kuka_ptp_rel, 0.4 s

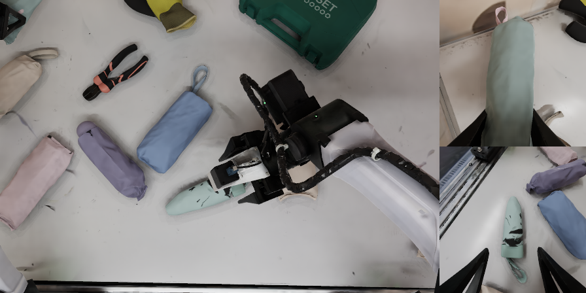R joints 30 107 69 -45 -41 -79, 243 -30 80, -27 61 -75, 92 40 -1, 77. L joints 19 151 138 -56 25 39, 575 435 54, 46 -28 -84, -43 -90 7, 49. Camera 160 -4 737, 21 0 -98, 1 -100 0

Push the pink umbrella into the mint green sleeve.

R: GRIP(76.5)
L: PTP_REL {A1 -0.02, A2 -0.38, A3 -4.48, A4 4.36, A5 -0.19, A6 -0.03}
L: GRIP(8.2)
